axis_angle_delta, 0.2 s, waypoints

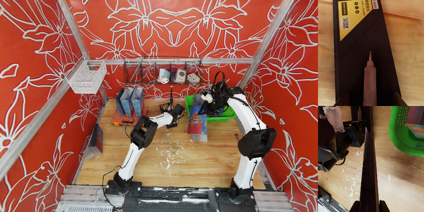R 390 -140 229, 13 52 -84, 21 -85 -49, 25. L 491 48 41, 63 11 -77, 17 -98 1, 50. Camera -151 72 881, 67 6 -74, 7 -100 -2

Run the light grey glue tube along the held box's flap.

right gripper: 2.1
left position: 0.0 0.1 -0.2; rotation: 0.36 0.50 -0.79 0.6; gripper: 5.0
